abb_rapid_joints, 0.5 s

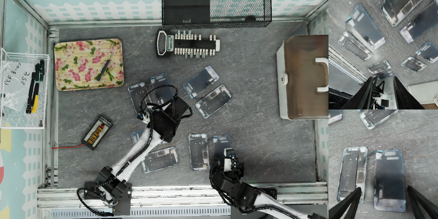R joints 67 47 16 -33 28 56, 144 -171 37, 59 16 -79, 11 -99 -12, 93. L joints -40 108 106 -85 8 -107, 265 57 174, -7 -13 -99, 93 -37 -1, 43. Camera 218 79 1457, 9 0 -100, 3 -100 0
T_ROB_R: MoveAbsJ [67.3,47.5,16.4,-32.9,28.0,55.8], vmax, fine, tool0;
T_ROB_R: g_MoveTo 93.0;
T_ROB_L: MoveAbsJ [-40.0,108.4,106.2,-85.1,8.2,-107.4], vmax, fine, tool0;
T_ROB_L: g_MoveTo 42.7;

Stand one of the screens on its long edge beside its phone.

T_ROB_L: MoveAbsJ [-40.3,108.7,106.4,-87.2,7.4,-107.7], vmax, fine, tool0;
T_ROB_L: g_MoveTo 43.7;
